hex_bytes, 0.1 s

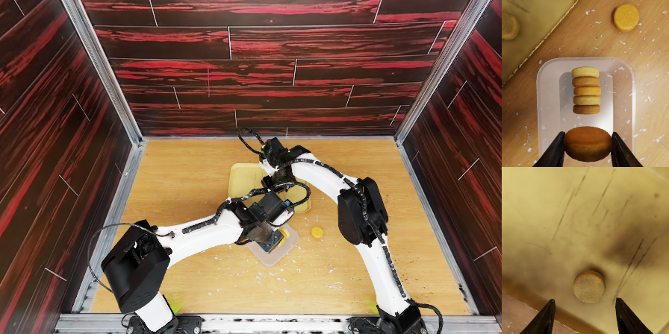R 74 827 550, -16 97 20, 87 4 49, 57. L 51 786 354, 32 91 26, 66 -1 -75, 41. Camera 885, -1 78 62, 100 1 0

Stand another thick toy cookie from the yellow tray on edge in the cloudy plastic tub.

8038038068008008005878008008007F880C80B9DF
